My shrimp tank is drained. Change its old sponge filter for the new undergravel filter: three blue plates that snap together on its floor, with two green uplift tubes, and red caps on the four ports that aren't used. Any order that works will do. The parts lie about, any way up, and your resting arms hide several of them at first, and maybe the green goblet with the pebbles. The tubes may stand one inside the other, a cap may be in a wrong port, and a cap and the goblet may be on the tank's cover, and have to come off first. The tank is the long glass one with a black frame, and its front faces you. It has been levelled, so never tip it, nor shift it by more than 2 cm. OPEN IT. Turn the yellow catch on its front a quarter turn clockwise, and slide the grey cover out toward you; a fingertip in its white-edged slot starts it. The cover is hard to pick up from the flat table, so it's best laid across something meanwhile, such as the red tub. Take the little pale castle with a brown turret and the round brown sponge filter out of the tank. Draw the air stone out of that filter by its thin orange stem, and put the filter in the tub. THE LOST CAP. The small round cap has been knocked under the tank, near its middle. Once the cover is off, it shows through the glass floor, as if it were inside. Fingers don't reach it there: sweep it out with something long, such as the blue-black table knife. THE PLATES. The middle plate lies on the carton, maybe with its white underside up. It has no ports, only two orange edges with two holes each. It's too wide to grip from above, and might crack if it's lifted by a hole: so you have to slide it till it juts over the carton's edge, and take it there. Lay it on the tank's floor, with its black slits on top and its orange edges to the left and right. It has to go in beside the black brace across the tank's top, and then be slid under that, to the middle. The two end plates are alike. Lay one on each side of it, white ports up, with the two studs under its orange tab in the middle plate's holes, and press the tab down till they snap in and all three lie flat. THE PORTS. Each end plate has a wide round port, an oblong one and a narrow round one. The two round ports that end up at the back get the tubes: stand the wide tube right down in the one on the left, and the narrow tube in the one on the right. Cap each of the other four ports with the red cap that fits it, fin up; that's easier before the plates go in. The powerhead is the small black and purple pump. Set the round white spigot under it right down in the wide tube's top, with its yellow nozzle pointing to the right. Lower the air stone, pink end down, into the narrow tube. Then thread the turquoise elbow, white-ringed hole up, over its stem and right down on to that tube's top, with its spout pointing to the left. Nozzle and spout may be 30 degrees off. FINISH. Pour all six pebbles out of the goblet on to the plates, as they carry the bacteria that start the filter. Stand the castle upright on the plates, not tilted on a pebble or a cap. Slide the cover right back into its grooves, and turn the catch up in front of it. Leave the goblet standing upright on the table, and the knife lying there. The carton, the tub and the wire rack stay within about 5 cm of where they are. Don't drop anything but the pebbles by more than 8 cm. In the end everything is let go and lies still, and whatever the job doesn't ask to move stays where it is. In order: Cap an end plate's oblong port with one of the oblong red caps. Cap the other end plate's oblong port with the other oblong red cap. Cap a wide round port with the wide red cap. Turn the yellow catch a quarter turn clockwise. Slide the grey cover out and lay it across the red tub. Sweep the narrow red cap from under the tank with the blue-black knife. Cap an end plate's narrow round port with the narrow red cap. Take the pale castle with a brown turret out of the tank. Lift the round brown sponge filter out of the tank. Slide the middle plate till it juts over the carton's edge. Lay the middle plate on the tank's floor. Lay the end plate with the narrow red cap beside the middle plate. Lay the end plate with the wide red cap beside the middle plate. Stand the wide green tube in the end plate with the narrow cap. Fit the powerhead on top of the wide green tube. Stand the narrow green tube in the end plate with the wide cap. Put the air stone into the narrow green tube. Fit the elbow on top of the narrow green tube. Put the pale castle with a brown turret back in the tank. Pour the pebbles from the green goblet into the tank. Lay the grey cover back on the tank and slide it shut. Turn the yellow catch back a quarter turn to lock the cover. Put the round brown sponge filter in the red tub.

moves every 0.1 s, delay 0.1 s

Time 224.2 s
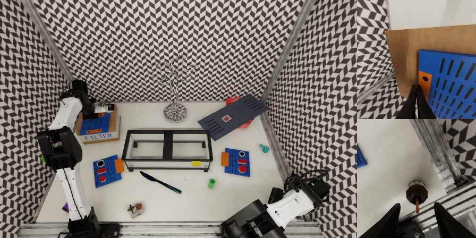C550 R605707309513596523587500451065 L390690417492589545514545412000

L500505497
L500505497
L500505497
L500505497
L500505497
L500505497
L500504498
L500497500502500500500
L500490503506500501500
L500484504510500502500
L499477507513500502500
L498471511516500502500
